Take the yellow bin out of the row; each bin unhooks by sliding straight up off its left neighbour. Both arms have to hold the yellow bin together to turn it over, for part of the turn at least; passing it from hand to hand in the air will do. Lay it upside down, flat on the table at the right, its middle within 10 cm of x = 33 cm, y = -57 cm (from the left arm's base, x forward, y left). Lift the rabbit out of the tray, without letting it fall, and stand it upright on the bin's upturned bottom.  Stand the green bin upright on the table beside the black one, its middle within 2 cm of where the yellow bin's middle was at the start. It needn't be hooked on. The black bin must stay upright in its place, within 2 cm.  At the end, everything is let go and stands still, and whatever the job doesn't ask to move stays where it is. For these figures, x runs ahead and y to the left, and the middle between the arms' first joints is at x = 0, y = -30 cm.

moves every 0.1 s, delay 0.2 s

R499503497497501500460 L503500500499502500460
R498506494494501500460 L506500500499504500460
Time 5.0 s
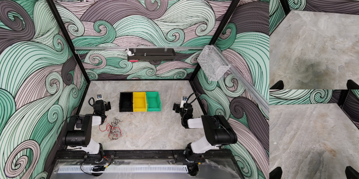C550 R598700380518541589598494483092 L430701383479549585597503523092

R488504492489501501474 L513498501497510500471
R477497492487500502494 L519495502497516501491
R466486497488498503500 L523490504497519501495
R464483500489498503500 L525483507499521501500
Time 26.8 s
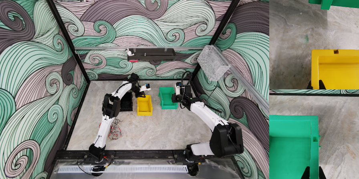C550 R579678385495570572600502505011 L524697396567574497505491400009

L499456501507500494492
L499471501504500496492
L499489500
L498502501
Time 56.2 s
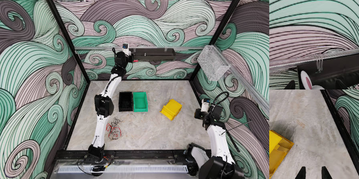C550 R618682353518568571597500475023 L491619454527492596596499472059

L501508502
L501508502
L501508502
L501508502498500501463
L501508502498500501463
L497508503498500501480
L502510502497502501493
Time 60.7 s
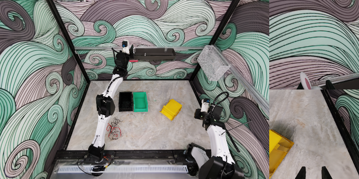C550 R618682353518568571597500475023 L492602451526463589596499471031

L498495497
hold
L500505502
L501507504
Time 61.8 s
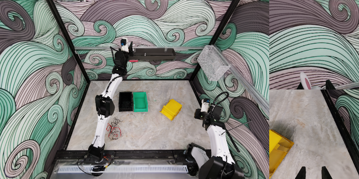C550 R618682353518568571597500475023 L491596448526458587596499471031

L500504502
L500503502
L500502501
L500502501
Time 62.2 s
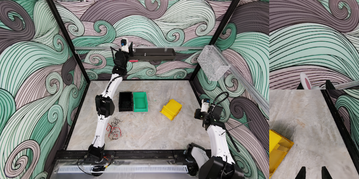C550 R618682353518568571597500475023 L492596448526459587596499471031

L500502501
L500502501
L500502501
L500502501
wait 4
L501498498
L502495496501500499490
L511490489501502499490
L519484481502504499490
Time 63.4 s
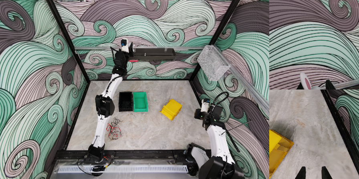C550 R618682353518568571597500475023 L492597448526460588596499471031

L529479473502506499490
L537471465503508499490
L537466463504508498490
L535465462505508498490
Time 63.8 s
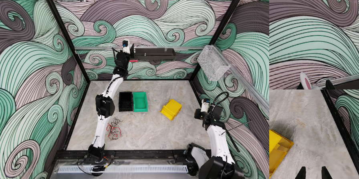C550 R618682353518568571597500475023 L496600447529462588595499469031

L531468464504507498490
L530471466504507498490
L533478464503508499490
L535485463502509500490
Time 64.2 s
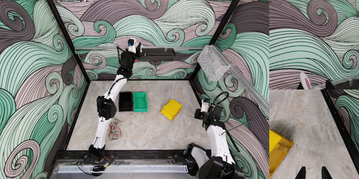C550 R618682353518568571597500475023 L507592438535459584592499461031

L532487464502509500490
L530492465503509500490
L529498466503509500490
L530505467502509500490
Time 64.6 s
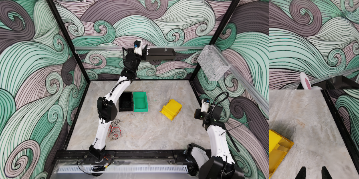C550 R618682353518568571597500475023 L519593430543461581588500453031

L522497473503507499490
L521498473503507499490
L520500473502507500490
L523506471501508500490
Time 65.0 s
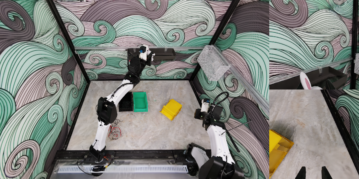C550 R618682353518568571597500475023 L528600424551466579584500446031

L521500473502507499490
L523501473502508499490
L523503473502508500490
L525506471501508500490
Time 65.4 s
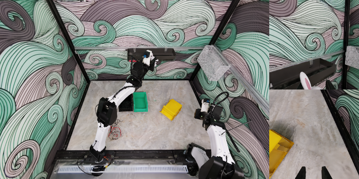C550 R618682353518568571597500475023 L535609419557472577580501441031

L521500473502507499490
L522500472502507499490
L523501472502507499490
L524504470502507499490
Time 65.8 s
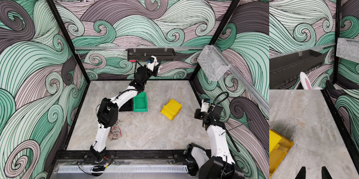C550 R618682353518568571597500475023 L543618414564478574576501435031

L521500473502506498490
L521501473502506498490
L521502473503506497490
L523507472502506498490
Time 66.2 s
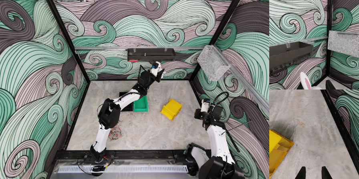C550 R618682353518568571597500475023 L551626408569483570572501430031

L520504475502506497490
L521506476502505497490
L521510476502505497490
L524519475501505498490
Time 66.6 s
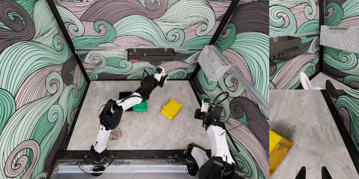C550 R618682353518568571597500475023 L557633401573485567568501426031

L521518479501504498490
L522522481500503499490
L523528482500502499490
L526538482498502500490
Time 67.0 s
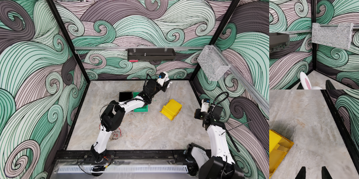C550 R618682353518568571597500475023 L563637394577485562563501423031

L523538485498502501490
L523539484498502501490
L522536484498502501490
L524536481499502500490
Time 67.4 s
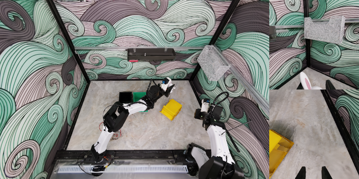C550 R618682353518568571597500475023 L570646388580487559560501420031

L521532483
L522536482499502500490
L521537482498502500490
L522538481498502500490
